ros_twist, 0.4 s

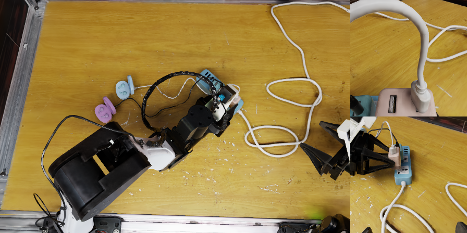R 228 -257 158, 67 66 -34, 70 -71 -1, 73. L 343 -72 78, 68 -66 -32, -69 -72 -1, 40. Camera 49 59 793, 33 2 -95, 3 -100 -1

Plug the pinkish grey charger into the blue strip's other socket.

right_twist: {linear: {x: 0.000, y: 0.000, z: 0.000}, angular: {x: 0.00, y: 0.00, z: 0.00}}
right_gripper: {position: 0.073}
left_twist: {linear: {x: -0.001, y: 0.000, z: -0.001}, angular: {x: 0.00, y: 0.00, z: 0.00}}
left_gripper: {position: 0.029}
